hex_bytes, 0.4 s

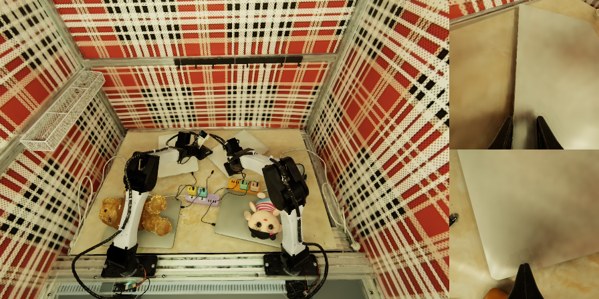R 30 822 556, -10 91 41, 89 -10 44, 0. L -104 846 692, 72 55 42, 61 -23 -76, 25. Camera 870, -1 77 64, 100 2 0

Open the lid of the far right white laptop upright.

7F98067FE7FB8007FEFFF8057F57F880B8067FEC1A
